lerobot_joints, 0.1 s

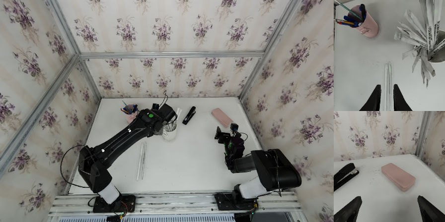R joints 3 89 12 66 11 4, 364 -314 118, 98 -13 -17, -14 -99 -4, 84. L joints -43 95 92 -71 -30 -34, 313 129 222, 52 21 -83, -1 -97 -25, 18. Camera -126 51 877, 65 -1 -76, -2 -100 0
{"right_j1.pos": 2.9, "right_j2.pos": 89.2, "right_j3.pos": 12.1, "right_j4.pos": 66.2, "right_j5.pos": 11.1, "right_j6.pos": 3.9, "right_grip.pos": 100, "left_j1.pos": -43.0, "left_j2.pos": 94.8, "left_j3.pos": 91.6, "left_j4.pos": -70.6, "left_j5.pos": -30.4, "left_j6.pos": -34.0, "left_grip.pos": 22}

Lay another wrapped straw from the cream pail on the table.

{"right_j1.pos": 2.9, "right_j2.pos": 89.2, "right_j3.pos": 12.1, "right_j4.pos": 66.2, "right_j5.pos": 11.1, "right_j6.pos": 3.9, "right_grip.pos": 100, "left_j1.pos": -50.4, "left_j2.pos": 103.4, "left_j3.pos": 98.2, "left_j4.pos": -65.9, "left_j5.pos": -49.0, "left_j6.pos": -39.9, "left_grip.pos": 26}
